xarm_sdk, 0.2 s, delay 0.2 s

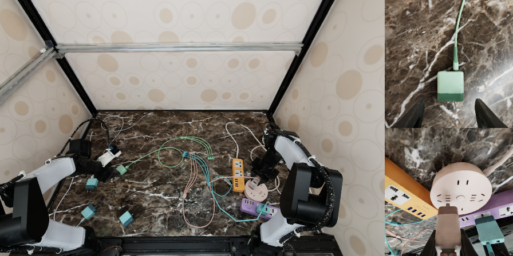R 233 -336 94, -21 18 -96, -70 -72 2, 26. L 309 306 57, 36 -34 -87, -68 -73 0, 62. Camera -60 -58 798, 64 -1 -77, -1 -100 0
right.set_servo_cartesian([233.2, -335.7, 94.4, 178.9, 16.0, -44.5])
right.set_gripper_position(229)
left.set_servo_cartesian([308.9, 306.1, 56.8, 179.8, -29.4, -42.9])
left.set_gripper_position(558)

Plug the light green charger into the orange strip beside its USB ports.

right.set_servo_cartesian([238.8, -340.1, 87.3, 178.9, 14.6, -44.4])
right.set_gripper_position(0)
left.set_servo_cartesian([318.3, 296.5, 22.4, 179.3, -28.9, -42.0])
